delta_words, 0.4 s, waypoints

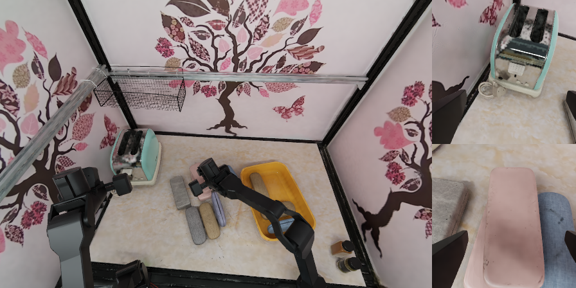R -51 775 445, -37 73 58, 84 0 54, 85. L -376 568 307, -27 61 75, 94 0 34, 86. Camera 885, 0 77 64, 100 0 0

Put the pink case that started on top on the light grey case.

R left 14 down 38 away 18 cw 1 open 1 L right 0 tipaway 0
